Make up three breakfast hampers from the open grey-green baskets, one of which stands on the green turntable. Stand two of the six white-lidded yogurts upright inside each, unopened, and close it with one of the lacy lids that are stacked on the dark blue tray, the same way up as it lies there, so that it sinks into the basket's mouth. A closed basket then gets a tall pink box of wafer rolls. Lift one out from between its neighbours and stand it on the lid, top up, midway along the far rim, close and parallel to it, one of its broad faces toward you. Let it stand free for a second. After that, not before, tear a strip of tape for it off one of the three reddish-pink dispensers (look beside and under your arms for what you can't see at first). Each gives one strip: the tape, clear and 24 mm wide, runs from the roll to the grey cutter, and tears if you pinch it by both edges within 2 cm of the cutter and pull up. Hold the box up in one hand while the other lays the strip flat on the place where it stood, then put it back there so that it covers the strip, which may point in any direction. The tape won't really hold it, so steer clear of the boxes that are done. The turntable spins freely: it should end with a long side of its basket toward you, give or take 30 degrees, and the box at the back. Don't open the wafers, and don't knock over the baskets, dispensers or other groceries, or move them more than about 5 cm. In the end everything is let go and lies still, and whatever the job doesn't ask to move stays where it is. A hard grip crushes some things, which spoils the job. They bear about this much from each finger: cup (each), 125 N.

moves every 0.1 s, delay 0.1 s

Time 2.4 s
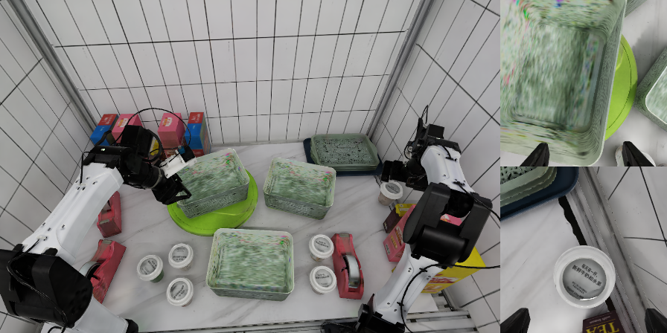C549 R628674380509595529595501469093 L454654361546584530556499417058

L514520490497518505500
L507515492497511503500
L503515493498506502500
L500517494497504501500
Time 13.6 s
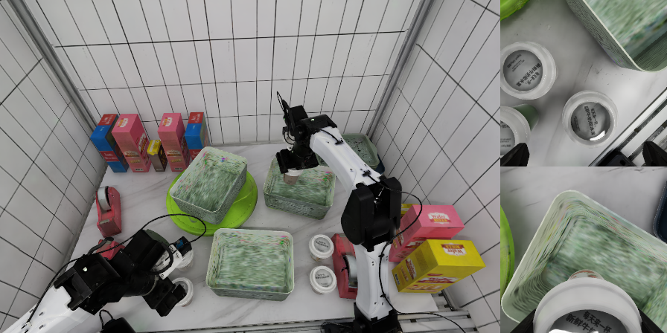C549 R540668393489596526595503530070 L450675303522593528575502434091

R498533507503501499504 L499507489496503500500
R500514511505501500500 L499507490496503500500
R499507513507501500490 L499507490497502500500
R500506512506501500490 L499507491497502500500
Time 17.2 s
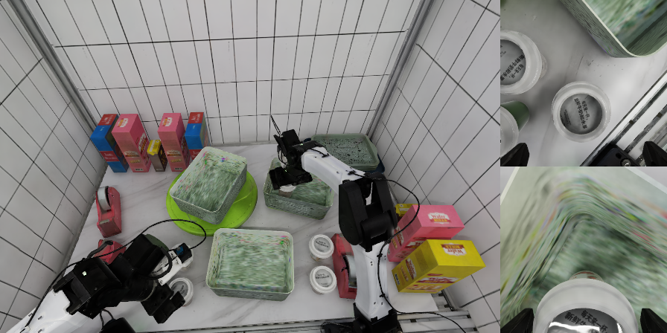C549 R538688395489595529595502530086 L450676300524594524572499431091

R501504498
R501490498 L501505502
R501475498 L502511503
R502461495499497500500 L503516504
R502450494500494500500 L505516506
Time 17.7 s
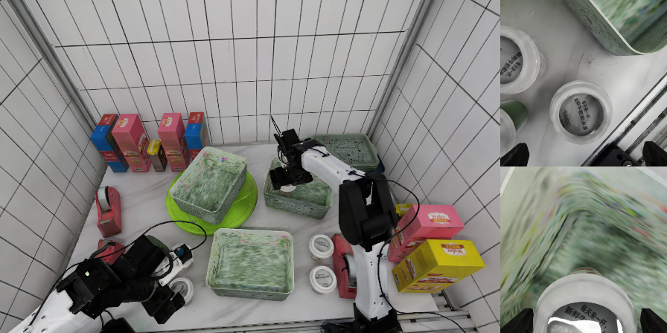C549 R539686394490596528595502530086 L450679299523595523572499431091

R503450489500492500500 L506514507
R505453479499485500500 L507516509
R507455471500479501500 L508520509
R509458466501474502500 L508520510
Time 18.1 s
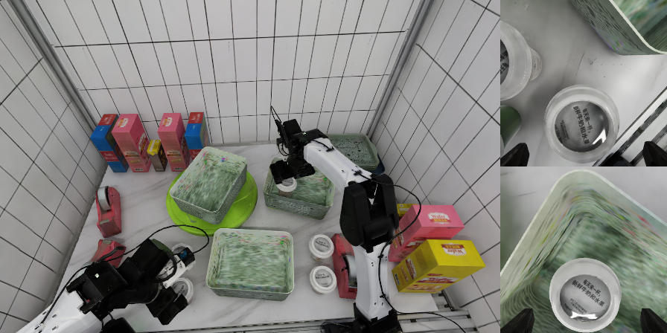C549 R539677393489596526593500537086 L450685300523595523573499431091

R510464464501471502500 L509518510
R510474462500470502500 L509512510503500498500
R509481461499469502500 L508508508503501498500
R509486457499468502500 L507503507502500498500
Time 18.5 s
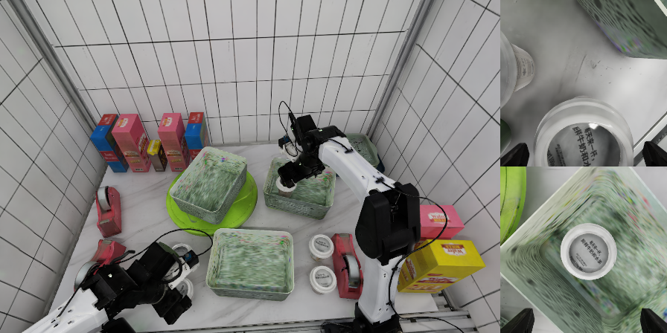C549 R543668385483596523581501558086 L451692302522595522573499431091

R510486455500468503500 L505500505
R510486453501468503500 L504499504
R510487452502468504500 L503499502
R510490452502468504506 L503499502
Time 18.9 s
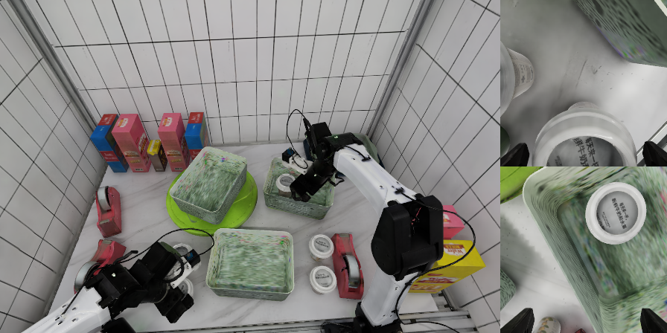C549 R548668374478596515562502578086 L452692303523595523573500431091

R510494452501467504507 L502499502
R509497453501467504500 L502499501
R509499454500467504500 L502499501
R508501453500467504500
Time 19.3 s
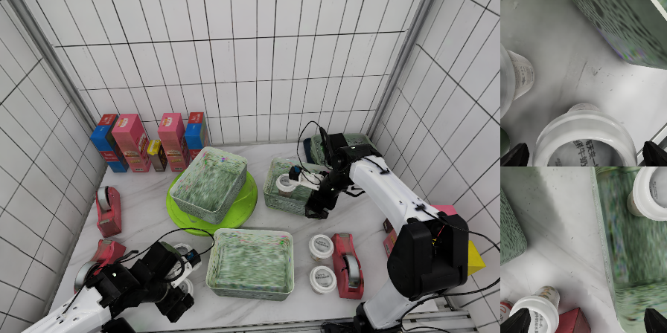C549 R553669362474596508538502592092 L452692303523594524573500431091

R508501454500468505500
R503498465501476505500
R502498468500478505500
R502498471500479505500
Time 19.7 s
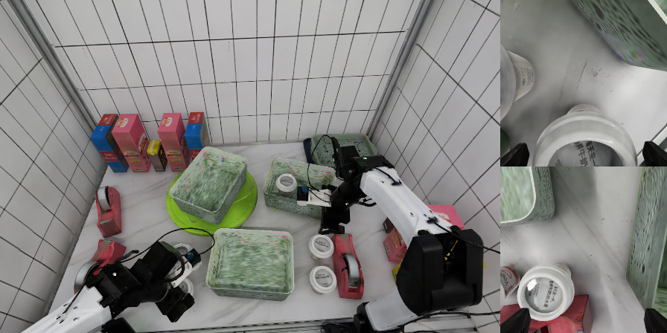C549 R557672353472596502514502599092 L452692303523594524573500431091

R503500469499480504500
R501497475499485504500
R499496477500486505500
R499496479499488505500
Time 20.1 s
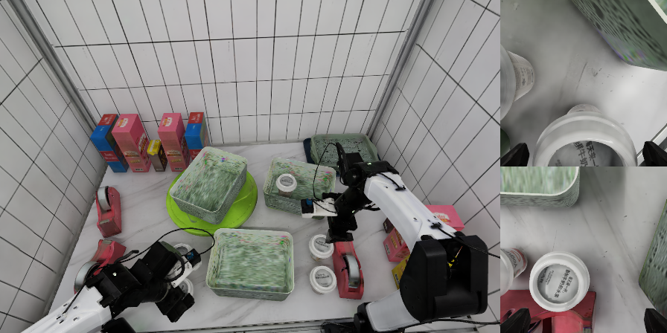C549 R559674348472596497497502600092 L452692303523594524573500431091

R500497478499489505500
R499496480499490504500
R499495480498491504500
R499495481498491504500
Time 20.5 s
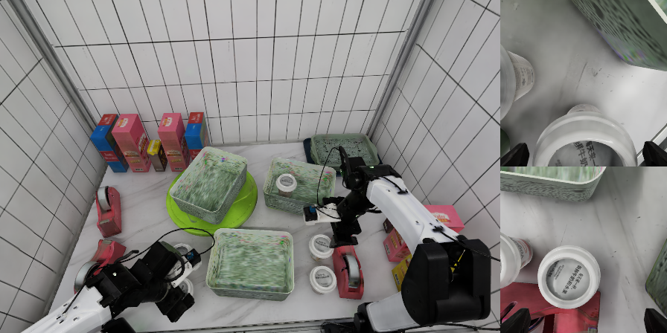C549 R560675345472596495488501599092 L452692303523594524573500431091

R499496480498492504500
R499496481498493504500
R498494484498495504500
R497492487498497504500
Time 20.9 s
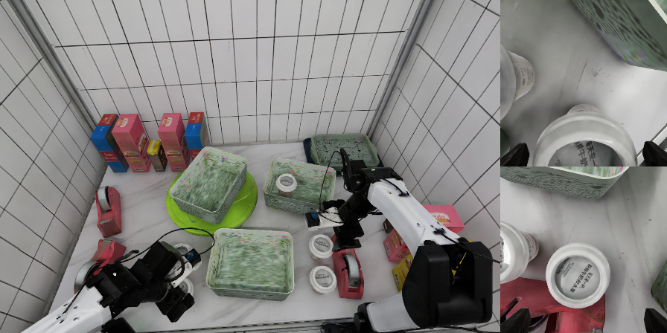C549 R560676343473596494482501598092 L452692303523594524573499431091

R496492487498498504500
R496492488497499504500
R496493488497499504500
R497494489497499504500
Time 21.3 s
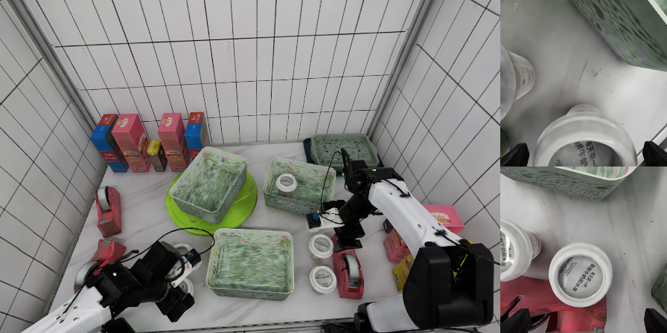C549 R560675342472596493480501598092 L452692303523594524573499431091

R497495493498500503500
R498497496
R498499499
hold
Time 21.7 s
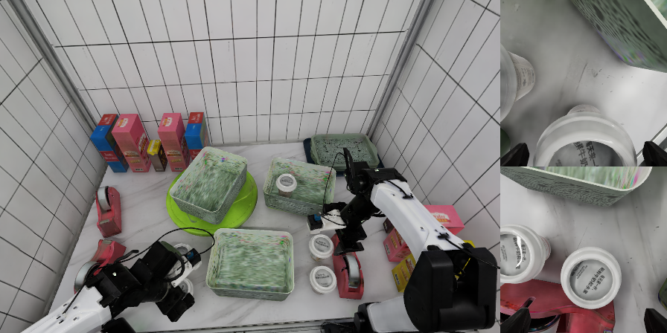C549 R560674340470595491480503598092 L453692303523594524573499431091

hold
hold
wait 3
L500500500500500500471
L499500500500500500472
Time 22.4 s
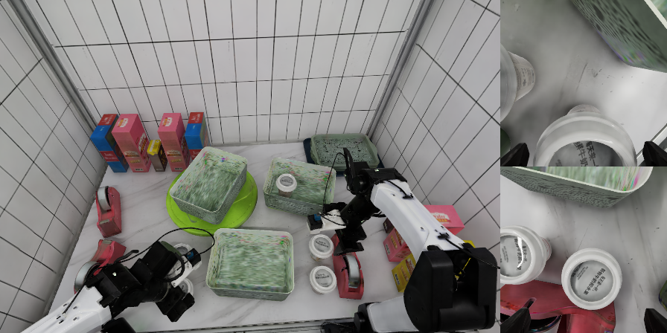C549 R559674340469595490480503598092 L453692303523594524573499431085

L499500500500500500485
L500500500500501500492
L500500499500501500492
L500500499501501500492
R499505501 L500487500
R498510501 L500474500
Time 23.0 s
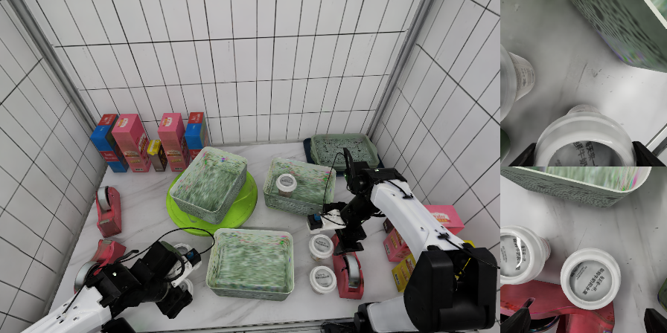C549 R559674340469595491480503598092 L453692303523594524573499431072

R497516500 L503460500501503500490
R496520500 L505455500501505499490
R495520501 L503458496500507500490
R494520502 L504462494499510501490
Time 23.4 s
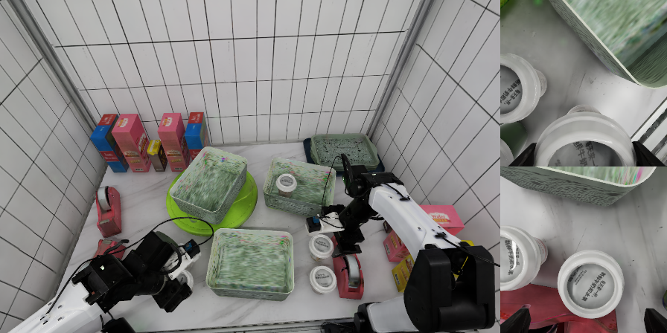C549 R559678340469595491480503598092 L454679305526593527571500430072

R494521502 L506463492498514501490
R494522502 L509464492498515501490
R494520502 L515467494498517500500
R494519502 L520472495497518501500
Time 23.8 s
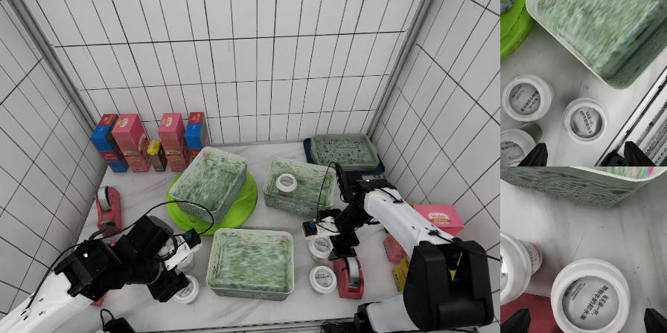C549 R558684340469595491480503598092 L457665306530592526564501423062

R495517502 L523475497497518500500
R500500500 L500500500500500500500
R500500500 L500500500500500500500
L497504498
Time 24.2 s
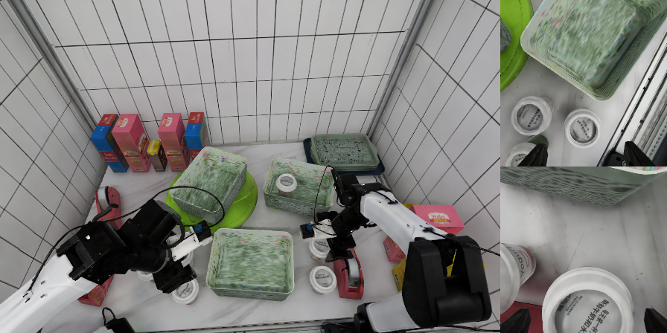C549 R557687340469595491480502598092 L463658307533591523555501416062

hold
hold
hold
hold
